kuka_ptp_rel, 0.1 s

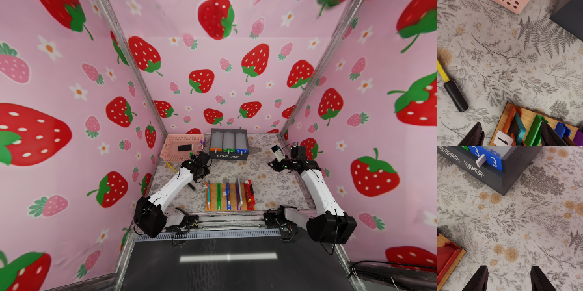R joints -5 66 60 -51 -22 -30, 290 -275 204, 56 32 -76, 50 -87 0, 45. L joints -31 75 63 -58 -10 -53, 256 188 151, 38 -1 -93, 38 -91 17, 58. Camera -119 87 893, 63 -2 -77, -3 -100 0

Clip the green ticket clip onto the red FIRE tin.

R: GRIP(45.9)
L: PTP_REL {A1 3.19, A2 4.32, A3 4.43, A4 -1.49, A5 0.74, A6 -3.18}
L: GRIP(57.7)
